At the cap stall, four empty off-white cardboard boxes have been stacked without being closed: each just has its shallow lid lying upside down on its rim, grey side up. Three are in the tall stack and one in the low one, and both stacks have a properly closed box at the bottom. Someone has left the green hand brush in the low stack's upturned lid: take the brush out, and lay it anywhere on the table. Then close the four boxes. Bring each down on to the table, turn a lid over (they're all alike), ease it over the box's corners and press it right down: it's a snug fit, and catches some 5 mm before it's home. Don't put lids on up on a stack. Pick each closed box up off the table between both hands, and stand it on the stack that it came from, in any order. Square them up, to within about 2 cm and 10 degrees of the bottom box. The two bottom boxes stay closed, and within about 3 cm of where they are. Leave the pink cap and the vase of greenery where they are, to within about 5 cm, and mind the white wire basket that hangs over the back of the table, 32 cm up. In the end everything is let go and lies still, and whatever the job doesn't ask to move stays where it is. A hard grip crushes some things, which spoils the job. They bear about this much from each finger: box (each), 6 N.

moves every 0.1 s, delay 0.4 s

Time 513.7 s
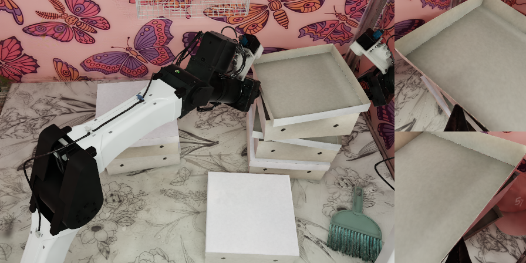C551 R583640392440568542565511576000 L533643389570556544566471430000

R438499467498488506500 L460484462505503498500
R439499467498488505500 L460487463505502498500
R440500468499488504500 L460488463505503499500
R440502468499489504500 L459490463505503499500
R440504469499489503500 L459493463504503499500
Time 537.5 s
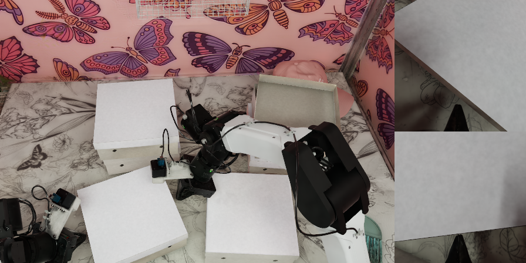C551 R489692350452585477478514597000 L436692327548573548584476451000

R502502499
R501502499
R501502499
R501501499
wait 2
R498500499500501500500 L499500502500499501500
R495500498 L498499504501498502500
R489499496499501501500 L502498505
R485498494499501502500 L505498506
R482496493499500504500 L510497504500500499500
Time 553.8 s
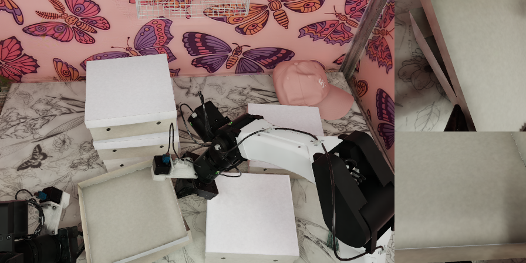C551 R487682345439577481478506597000 L443684322550572549585448490000

R498511503502499500500 L505505494500505498500
R503509505502500499500 L502506489498505499500
R508501506500503498500 L498499487496503498500
R512495507497506497500 L495494484494501497500
R513488504488518494514 L493484488488492493514
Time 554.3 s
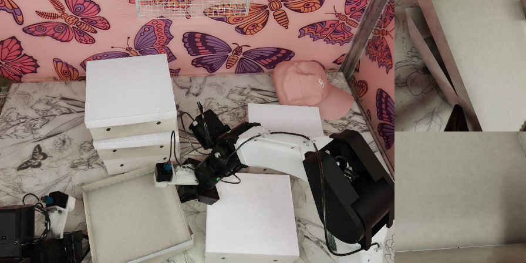C551 R488688346441579483478505597000 L444689322551571549584448487000

R513479503480530492506 L494474494484485489506
R509471500471544489500 L495471498477476485500
R508466498466553487500 L496475498471469481500
R507467497464559485506 L497478497468465479506
R508471496462562484506 L496480498466463479506
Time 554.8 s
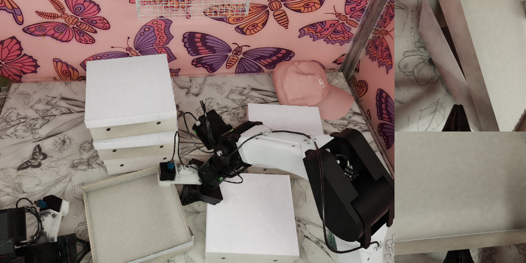C551 R491688345443580480486514598006 L441687320550572547583445495006

R507476497461564483506 L496482499466462479506
R505479497461564483500 L496485499465462480500
R502484499462565483505 L497489498466462481505
R501487501464565483500 L498493498466463482500
R500491505465566483506 L498497497466463483506
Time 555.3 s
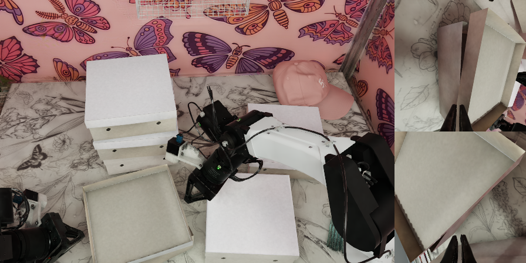C551 R495679343446582480547549573008 L439677322550575543563434541007

R498493508466566483505 L499500497466463483505
R497497510467566483507 L500503497466463485507
R495502510467566483505 L501505497466464486500
R495509510468565482507 L502507497466465487506
R494514510468564482505 L503508497467466488500
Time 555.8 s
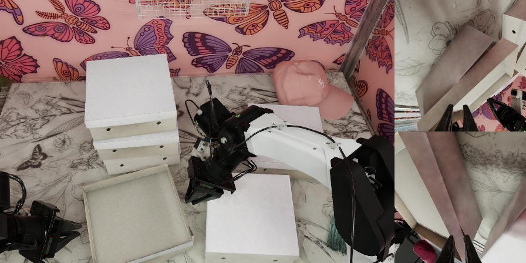C551 R495676340450584479587549492015 L438675324551578536520448583016

R495514510475551484500 L503506497473473491500
R496512510482538488500 L502504496479480494500
R498507509491524491500 L501501496486488496500
R499505508496515494500 L500499496491493498500
R499504508500508495500 L500497496494496499500
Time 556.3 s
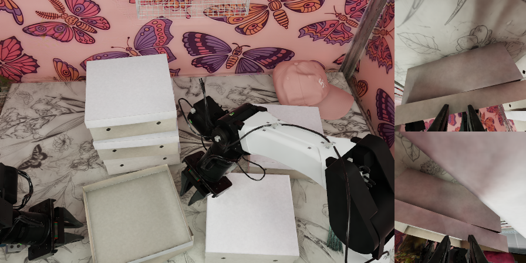C551 R493677342453586480555510417025 L439679324553581525473489596025

R499504508502505496500 L500496496496497499500
R499504508503503496500 L500496496496498500500
R499504507503503496500 L500497496497499500500
R499503506502502497500 L500497495497499500500
R500502504 L501499495497499500500
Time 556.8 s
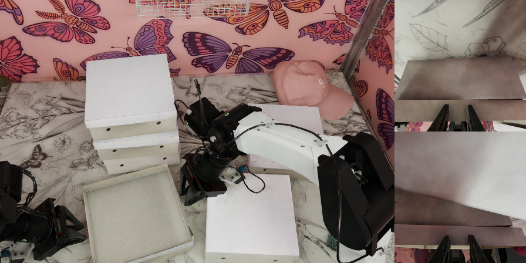C551 R493678342454586480539499408025 L439680324553582522464498593025

R501501503 L501500495
L500500498
hold
hold
hold
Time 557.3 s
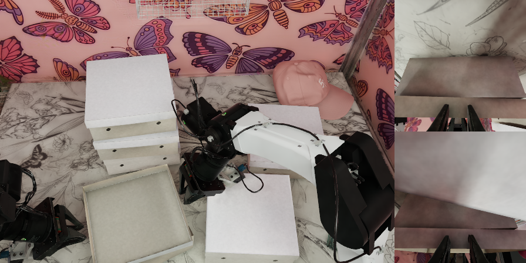C551 R492679344457588482536499407025 L439680323553582521462501592025

hold
R498500499500502501500 L499499507501502500500
R497499498500505501500 L499499513502504501500
R494499496500506502500 L503499513501506501500
R493500493500506501500 L506500510501506501500
R492497492500503502500 L508500506502505500500
R491493493501501504500 L508498505503504498500
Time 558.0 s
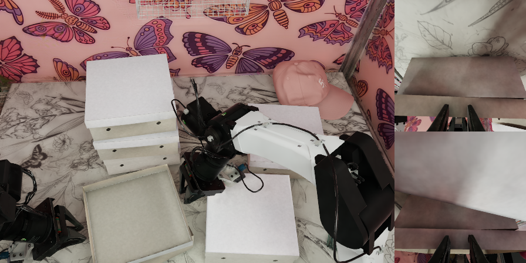C551 R492679344456588483535500406025 L439679324553582521462501593025

R489489494501499506500 L509496504503503496500
R486487492501498508500 L511495504503503495500
R487485491500498508500 L510493503503502495500
R488484491500498507500 L510491502502502494500
R488478490500498509500 L512485502502502492500
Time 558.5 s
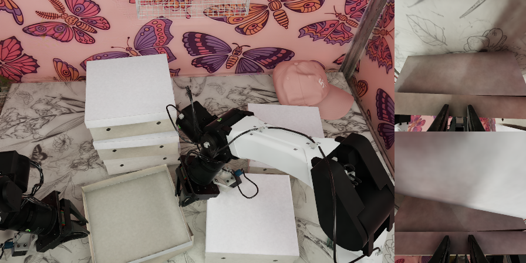C551 R490681343456588484531498405025 L441679326554583517467502594025

R488472490500498511500 L514479501502503491500
R493463486499498516500 L521472501503505487500
R498455482498499521500 L529466500505506483500
R509450476497501527500 L539463500507509478500
R514449472496501531500 L545460500508511474500
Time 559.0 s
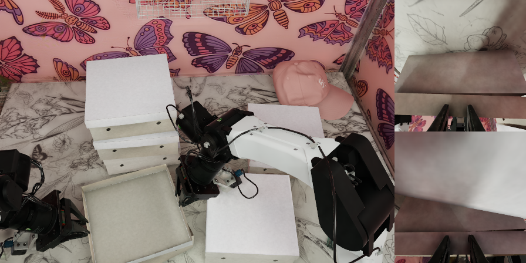C551 R490680343456588484530498405025 L441678326553583516468502595025

R518447470501501536500 L550457501512514471500
R519446471506501539500 L552453502516516470500
R522444468517499543500 L554449501527519468500
R523442467526497546500 L555446499535522466500
R521445465537493545500 L549451494544525465500
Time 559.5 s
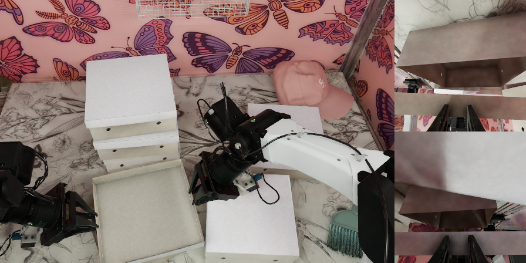C551 R499670339442581487523501403025 L449669325564575515476500597025

R520449465546490542500 L544455492549526466500
R513454470553484536500 L534461492554526469500
R509458474559480530500 L526462492557526472500
R502461481564477522500 L517464492561525476500
R499465483567477516500 L511465490565524479500
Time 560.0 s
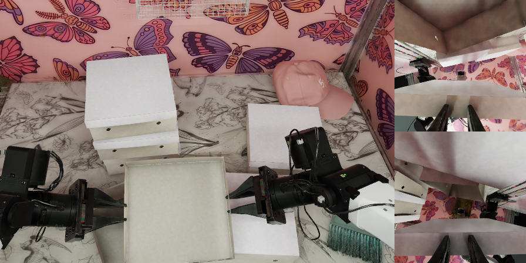C551 R516658329415552511506529404025 L466657324586548520495471595025

R496469483569477511500 L507470489567522483500
R495473481570477507500 L504474488569520487500
R495478480570477503500 L503479488570519490500
R495483479571478501500 L503484488570518492500
R495492479567479498500 L503492489568516494500
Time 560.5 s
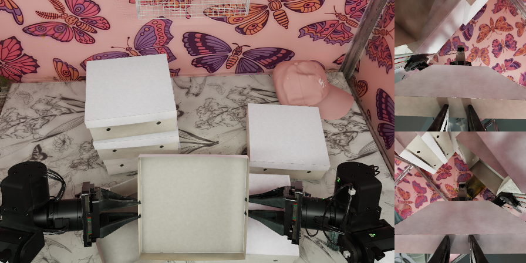C551 R522651326404516522498578437025 L472651324597515518500422563025

R495500478564480497500 L502498490565514496500
R494503476560481496500 L502502489561512497500
R495505478555483496500 L502503489557511498500
R495504480549485496500 L503503491551510498500
R496505484544488496500 L503502493547509498500
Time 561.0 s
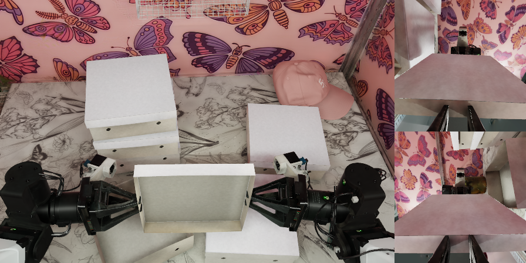C551 R522649328401502513502600499025 L473650325600502506502400503025

R496506486539490497500 L503504492542508499500
R496508486536491497500 L503506491539508499500
R496507486534491497500 L503506490537508500500
R496505488534492497500 L503507490536509500500
R496506488533491496500 L502507490534509501500
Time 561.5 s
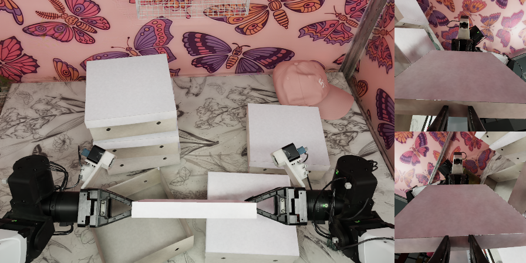C551 R522651325400504502505585552025 L473652324600504500504413451025

R496508489532491496500 L502508490533509501500
R495509492533491494500 L501510490534509503500
R494511493534492492500 L500512491535509504500
R492513497538492488500 L497513494539509508500
R489515502542492484500 L495514495542509511500
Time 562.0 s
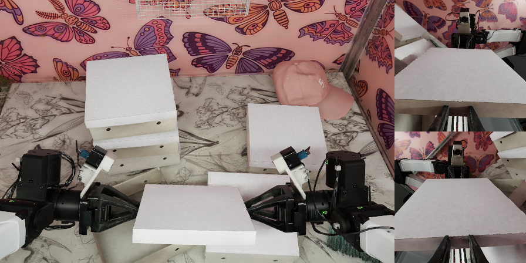C551 R522654324400509498504561579025 L472654324599510497504437422025

R483516506542491482500 L490516497541508515500
R478517508540491481500 L486517497539507517500
R473514508533491483500 L483513497532505517500
R470509509527491485500 L483508497526503515500
R470503510519492489500 L483504499517501512500
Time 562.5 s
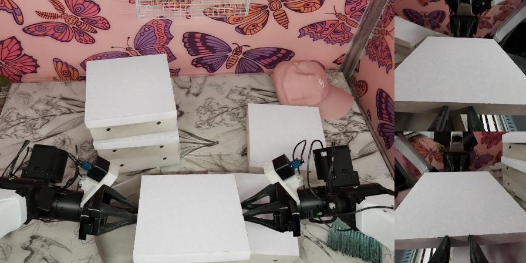C551 R521658325403523497503525597025 L470659324596527497505472404025

R469498511514492492500 L484503501510500511500
R473494511511493496500 L487502502506500508500
R477492509509494498500 L490501503504500506500
R483489505507494501500 L496498501503501502500
R487487503506495503500 L500496501503502499500
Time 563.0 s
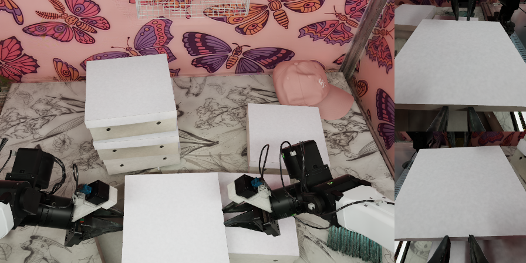C551 R512668327413549497495498600025 L462666324584553509509503400025

R490487500505495505500 L503494500503502497500
R491487499505495505500 L504493500503503495500
R491488498505495506500 L505493499503503495500
R492488499505496506500 L505493500503503495500
R492488499504496505500 L506493500503503495500
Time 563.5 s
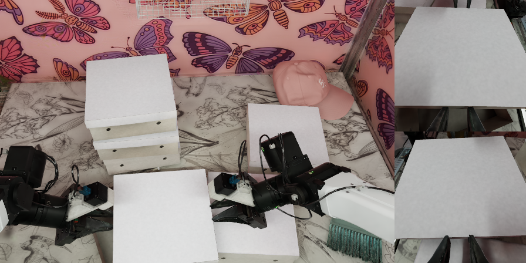C551 R508670330418557497492495600025 L457668325577563513512506401025

R493489499504497505500 L506493500503503495500
R493489499503497505500 L506493500502502495500
R494489500503497505500 L506493499502502495500
R494489500503497505500 L506493499501502495500
R494489500503497505500 L506493499501502495500
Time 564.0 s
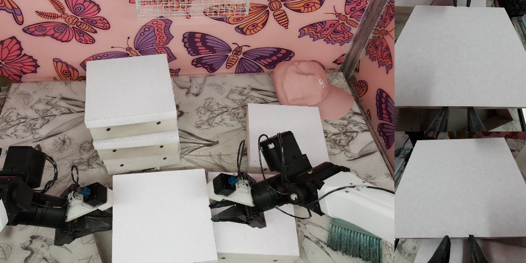C551 R507669330418557496491493599025 L456668325577563513511507401025

R494489500503498505500 L506494499501502495500
R494489500503498505500 L506494499501502495500
R494489500502498505500 L506494499501502495500
R494489500503498505500 L506494499501502495500
R494489499503498505500 L506494499501502495500
R494490499503498505500 L506494499501502495500
R488488498503494507500 L501496497499499498500
R483486496503490509500 L497497496496496500500
R476490500502484510500 L489500497496489505500
R471495504500479512500 L482503498496483509500
R470501508498476512500 L481505499496479510500
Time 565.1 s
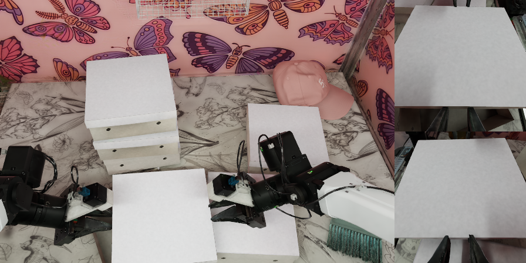C551 R507669330418557496490492599025 L456668325577563513511507401025

R472505507495474512500 L483509499495477510500
R474507508494475511500 L488514500495478508500
R476507509493477511500 L492514501496480506500
R481508504494484509500 L498516502498488502500
R486508500494490508500 L503518502500495499500
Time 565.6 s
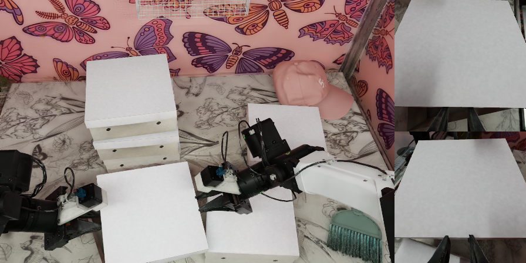C551 R499671337417553485476490596025 L450668325565572525526510404025

R488504493493494507500 L501516503500500498500
R485501492492496506500 L497511505501502498500
R482498491492497504500 L491504511503501497500
R480499490491497502500 L489503512504501497500
R485501489490498498500 L493503511503502497500
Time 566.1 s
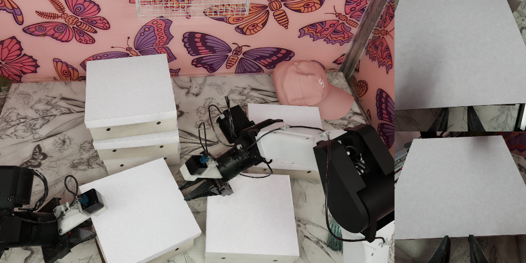C551 R491679346419550469459488590025 L446674322553579532542508409025

R490504490490499494500 L497503509502503497500
R495506488490500491500 L501504508501503496500
R496508487491500487500 L503504508501502496500
R498511488492500485500 L504504508501502496500
R499513489493500483500 L504505508501501497500
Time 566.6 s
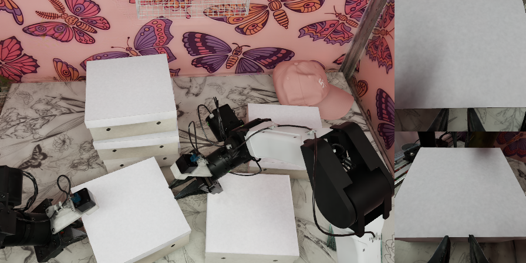C551 R486679347418548467456487589025 L440678324550581531545506411025

R501517489495501483500 L504507506501502499500
R503520489497501482500 L503510504501502500500
R508522490496501484500 L502512500500502501500
R512520492495501486500 L500513497498502501500
R515515494493502489500 L499509495
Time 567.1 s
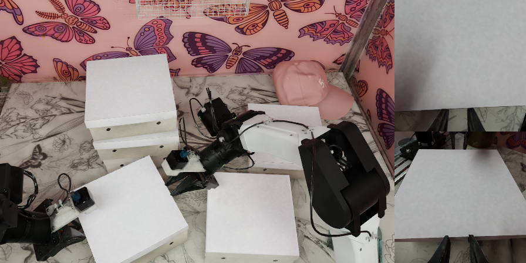C551 R484678348423556468456490589025 L438681325549583526546501411025

R519512495492502490500 L497506494497501500500
R519506497493503491500 L497500496
R519502499493503492500 L497495498498499500500
R518504498493503492500 L497495500
R517507497494503492500 L496498500
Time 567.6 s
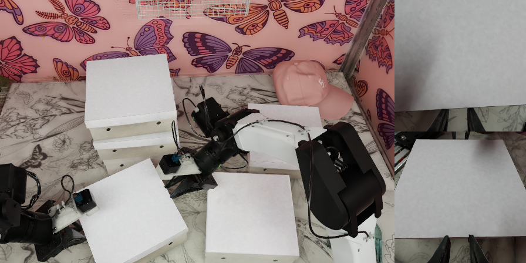C551 R484680348429564470455492589025 L438684325549584524544500410025

R518510496494503492500 L496501499
R518511496494503492500 L496502499
R518511497494503492500 L495502499
R518511497494503492500 L495502499
R516511497495502493500 L496502500
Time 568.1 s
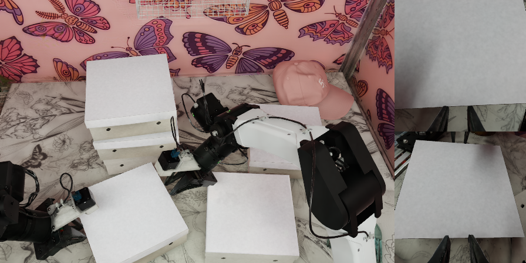C551 R484678349430564469454492589025 L438682325550583523543499410025

R512509497496502495500 L497502500
R506507496497500497500 L497502500
R503506496 L497502500
R502505497 L498502500
R501504498 L498501500
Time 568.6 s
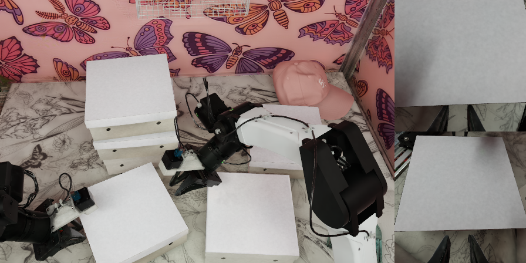C551 R487679349432566469456497590025 L438682324550583523544498410025

R500504499
R500502500
hold
hold
hold
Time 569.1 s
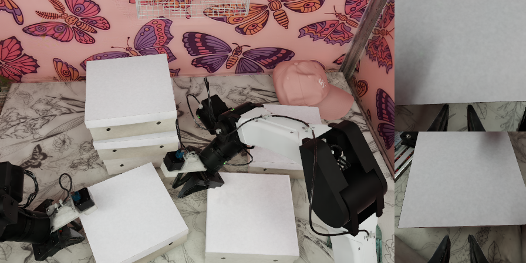C551 R488680348434567468456500590025 L437682324549584523544499410025

hold
R502498502501501498500 L498498498498498501500
R505497503501502495500 L496496496496495502500
R508492500512501486494 L495487505493491509494
R510485498523500478494 L495480516490487515494
R504477487540497472486 L503479533492482522487
R496471473552494470489 L507485543494476526490
R491480464551493476491 L511499543498474524491
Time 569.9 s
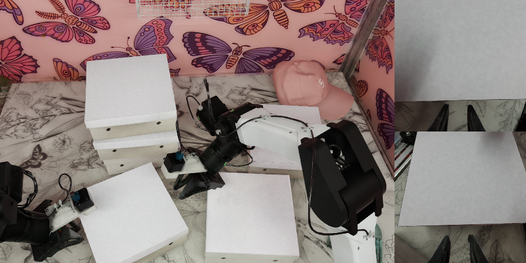C551 R489682348436570468456501590024 L436682324547586522547498412024

R489491469547494483500 L511506544503474521500
R492502488533498491496 L507512532505480513495
R493505502521501497500 L505514524505487508500
R491500513514504502500 L502511516505492503500
R489497513509504504500 L502513511503496502500
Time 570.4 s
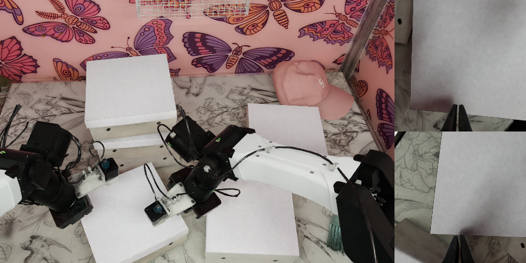C551 R489678332463593499439477576003 L442676336520596518557504418003

R488499512508504505500 L502514508502498501500
R488503510506503504500 L502516506
R487508509505502504500 L503518506
R485513510504502504500 L503520507
R484519510504502503500 L503525507
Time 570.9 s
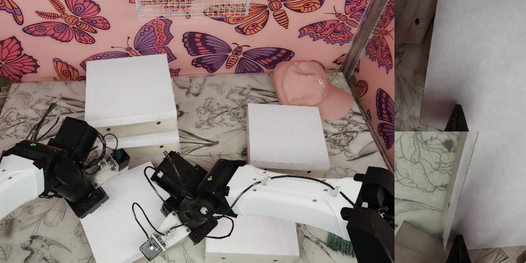C551 R489682329470594515434468568000 L443679342509597523566511425000

R483525511504502503500 L504527508
R485527510503502502500 L503527505500499501500
R486530509502502501500 L502529503499499502500
R489525507502502500500 L500524500498499502500
R492520505 L499520496496499502500
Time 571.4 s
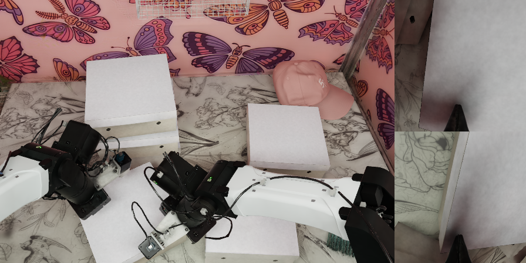C551 R488682330469594517435466568000 L443683343508597522566511426000

R497509500501502500500 L499509493496499502500
R501499495 L499498489495499502500
R505490496496505501500 L496490482494493498500
R509481497492508503500 L494479477494488493500
R512477509484516507500 L490475469495474482500
R513474520478523511500 L487475465497463473500
R506478534474528516500 L488490464496453464500
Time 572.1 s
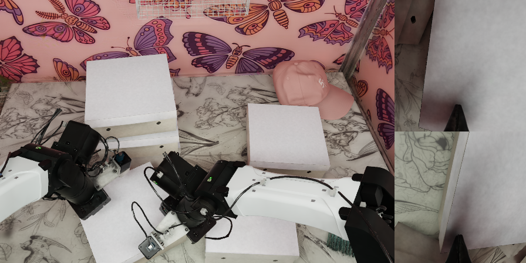C551 R488682330469594517435466568000 L443682342508597522567511426000

R499487539471529519500 L493506463494450459500
R489507536469526519500 L502522475493450454500
R483517534468524520500 L508529489495452452500
R475521526473518518500 L511533502497462458500
R471521522480514516500 L511532510499471465500
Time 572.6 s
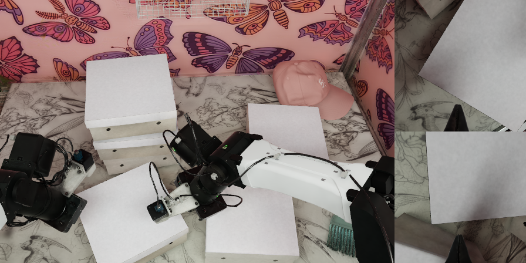C551 R494678339465594505457479588000 L436674331524593530590490458000

R472512513489508512500 L510523510500483477500
R476504508495504509500 L507516508501491487500
R483501506499502506500 L505505508503497493500
R486497504500501504500 L503502506503499496500
R488496504501501504500 L502500505502500497500
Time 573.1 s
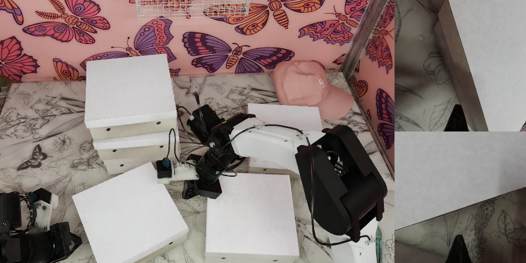C551 R492691350452586483485510598000 L436689323544579543583446514000

R489495504501501503500 L502500503
R489495503501500503500 L502501502
R489495503501500503500 L502500502
R490494502501500503500 L502501502
R492494502501500503500 L501502501
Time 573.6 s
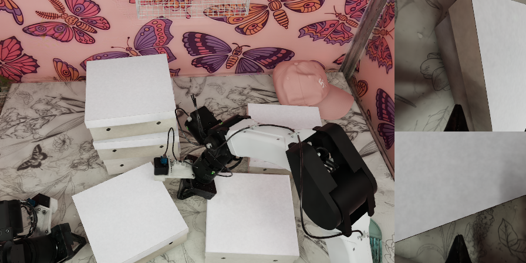C551 R490693351449584482487514598000 L437692324547575546578440518000

R495495502
R498496501
R499498501
R500499500
hold
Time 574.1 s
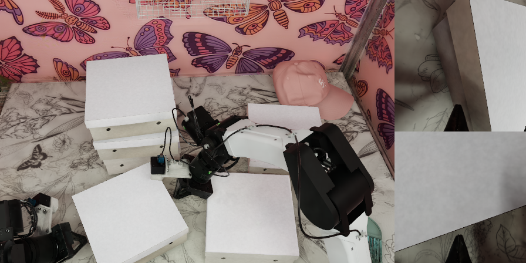C551 R487693352447583482487513598000 L437692325548574547577439517000

R498499500 L500500501500498500500
R495498499 L500500503
R490497496501500501500 L504498505501498500500
R486497493500499502500 L507497506502500499500
R485496490499498503500 L510496504501501498500
R486494488498498504500 L509495502501502498500
R488489488497498504500 L509491497499502498500
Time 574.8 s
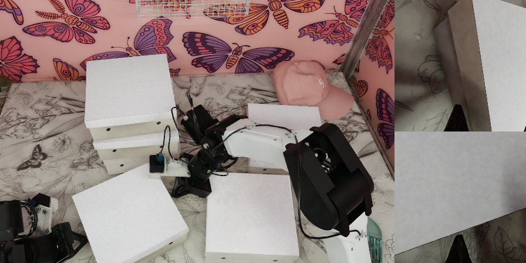C551 R486692352446582482487513598000 L438692325549573548576438518000

R487483486497498505500 L510486494498503497500
R487472483497500507500 L510477487497503496500
R487461480497503509500 L510467484497502495500
R492447471496507511500 L511454480500503495500
R496439462494510513500 L513447476501503495500
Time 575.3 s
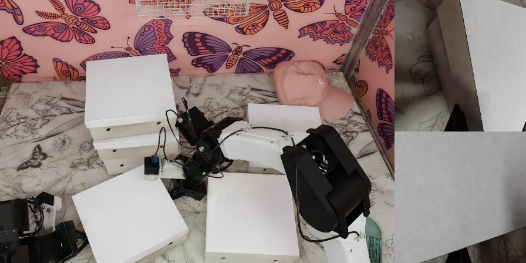C551 R484692350446582482488514598000 L440692325549574547576438518000

R501435460492514514500 L514441477502504494500
R502435462491517514500 L514439479501505494500
R502433472491518515500 L511436490501505494500
R502433481492519514500 L511432498502506494500
R501432493493520514500 L511433506501508494500
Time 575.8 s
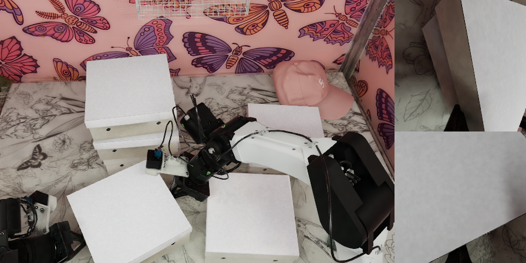C551 R485680345441579487499515599000 L442679320550572547575436517000

R501435498493521513500 L510433510501509493500
R500434504494523513500 L510433515502511493500
R499430509496524514500 L511431518504512492500
R498431515498523514500 L511433525506513492500
R497434519499522515500 L510437530506513492500
